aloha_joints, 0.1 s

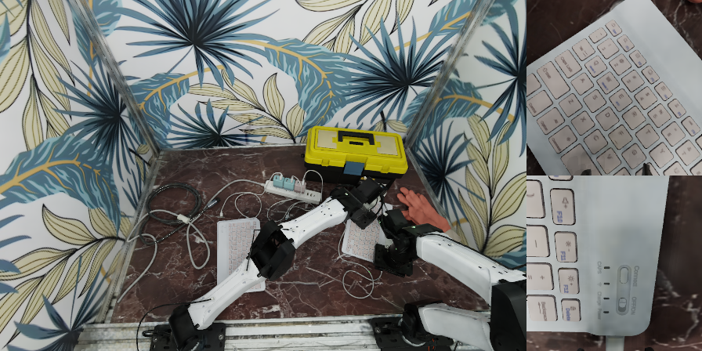R joints 9 70 31 -48 2 30, 170 -283 22, 5 -3 -100, -36 -93 1, 31. L joints -59 160 155 -48 -1 -1, 347 -259 45, 30 -49 -82, -85 -52 1, 30. Camera -91 76 832, 63 1 -78, -2 -100 -3
[-1.022, 2.790, 2.698, -0.836, -0.011, -0.012, 0.33, 0.159, 1.222, 0.544, -0.830, 0.032, 0.519, 0.34]

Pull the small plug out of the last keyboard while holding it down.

[-1.025, 2.823, 2.680, -0.844, -0.013, -0.005, 0.33, 0.156, 1.244, 0.535, -0.796, 0.033, 0.531, 0.33]
